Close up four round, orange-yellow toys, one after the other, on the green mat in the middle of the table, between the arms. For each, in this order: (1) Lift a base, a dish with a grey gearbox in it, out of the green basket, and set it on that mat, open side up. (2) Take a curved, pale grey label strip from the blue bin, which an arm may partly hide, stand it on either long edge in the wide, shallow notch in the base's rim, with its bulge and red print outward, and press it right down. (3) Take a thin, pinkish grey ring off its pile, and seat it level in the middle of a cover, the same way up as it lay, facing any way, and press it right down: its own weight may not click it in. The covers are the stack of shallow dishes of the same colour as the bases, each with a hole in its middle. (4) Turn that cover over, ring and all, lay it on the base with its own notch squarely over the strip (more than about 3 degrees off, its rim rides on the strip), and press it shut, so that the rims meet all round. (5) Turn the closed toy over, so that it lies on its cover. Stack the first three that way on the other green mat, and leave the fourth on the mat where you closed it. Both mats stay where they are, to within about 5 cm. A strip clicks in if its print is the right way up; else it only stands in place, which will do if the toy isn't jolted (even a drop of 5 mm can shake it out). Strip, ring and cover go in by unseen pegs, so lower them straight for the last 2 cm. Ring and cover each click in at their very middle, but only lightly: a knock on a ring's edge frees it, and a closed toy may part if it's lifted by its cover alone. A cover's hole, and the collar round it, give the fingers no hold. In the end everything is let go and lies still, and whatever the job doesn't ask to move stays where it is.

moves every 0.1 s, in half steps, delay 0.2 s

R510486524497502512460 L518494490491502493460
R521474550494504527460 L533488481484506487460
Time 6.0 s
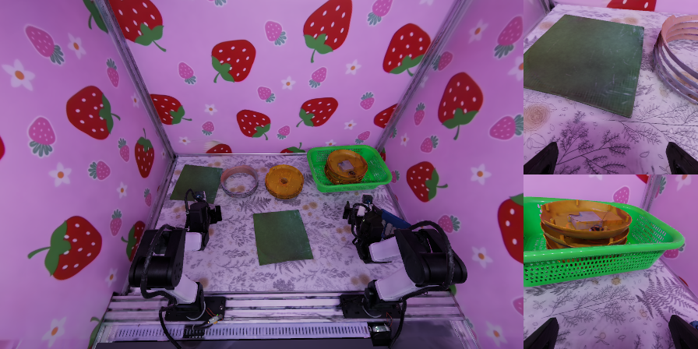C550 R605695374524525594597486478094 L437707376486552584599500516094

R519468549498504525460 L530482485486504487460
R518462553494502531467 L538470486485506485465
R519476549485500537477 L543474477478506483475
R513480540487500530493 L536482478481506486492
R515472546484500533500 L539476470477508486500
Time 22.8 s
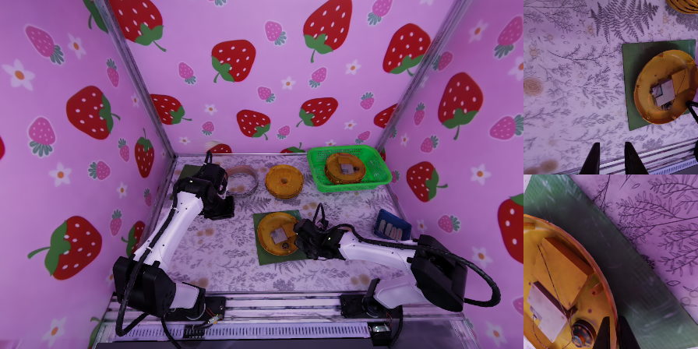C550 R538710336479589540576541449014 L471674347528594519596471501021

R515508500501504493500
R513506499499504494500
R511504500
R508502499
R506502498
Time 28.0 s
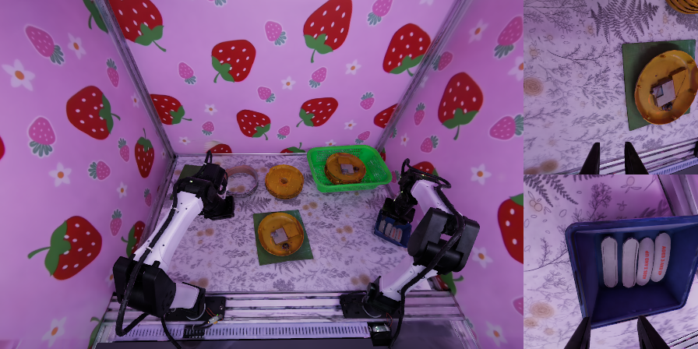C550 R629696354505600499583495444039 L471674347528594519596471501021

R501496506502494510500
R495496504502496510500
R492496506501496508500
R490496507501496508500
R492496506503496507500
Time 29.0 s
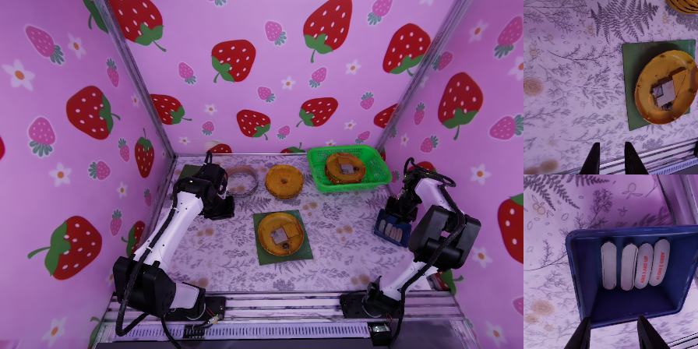C550 R630696355501600499584499446039 L471674347528594519596471501021

hold
hold
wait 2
R498530494504500505484
R497556488506500508484
R496566485507500510491
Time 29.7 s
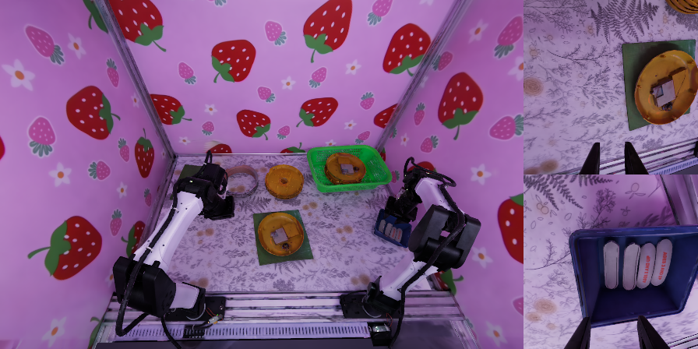C550 R630696355500600500584500446036 L471674347528594519596471501021

R497562493508500508500
R498552510512498503500
R498550512512498502500
R499538509507498501500
R501534506
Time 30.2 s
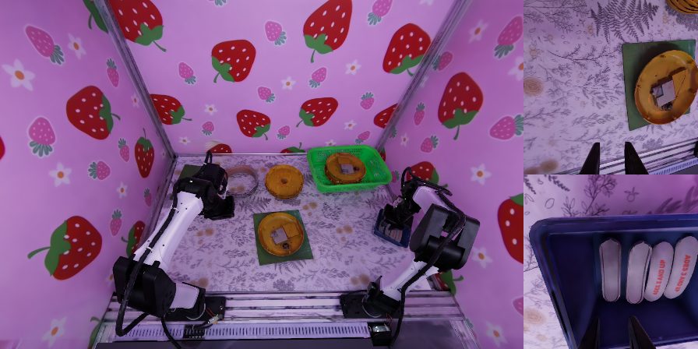C550 R629706352494600501584505446024 L471674347528594519596471501021

R501532506
R498532501
R497532499
R497530499
R497528497
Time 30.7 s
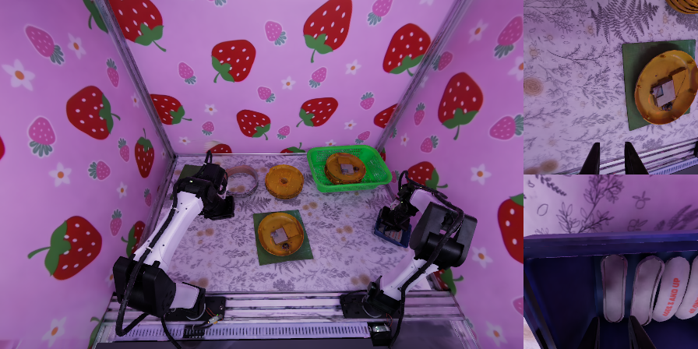C550 R629711353494600503584506446024 L471674347528594519596471501021

R497524497
R496522495
R497520497
R496520495
R495516493
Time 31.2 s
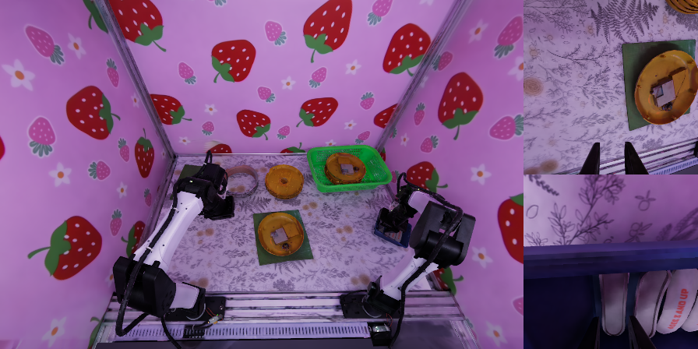C550 R629714353494600503584506447024 L471674347528594519596471501021

R495514493
R495512493
R496512495
R495512493
R496510495
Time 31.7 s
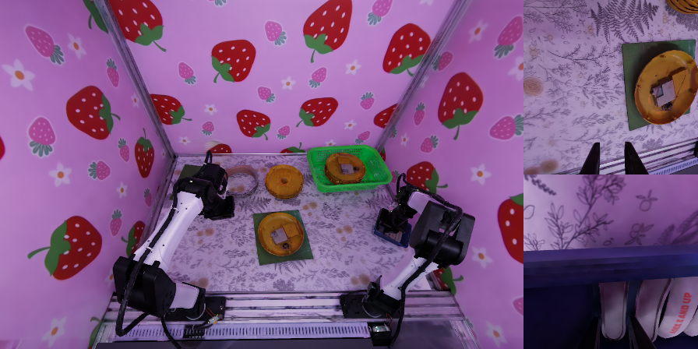C550 R629715353494600503584507447024 L471674347528594519596471501021

R497504499
hold
hold
hold
R499500498501500502488
